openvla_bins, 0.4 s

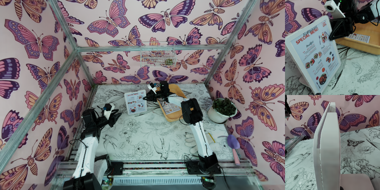R 14 23 937, -97 22 -11, -21 -54 82, 13. L -154 114 762, 71 -37 60, 69 54 -48, 34. Camera 880, -1 -64 -77

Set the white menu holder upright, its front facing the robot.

128 127 127 128 128 128 0 128 128 128 128 128 128 94
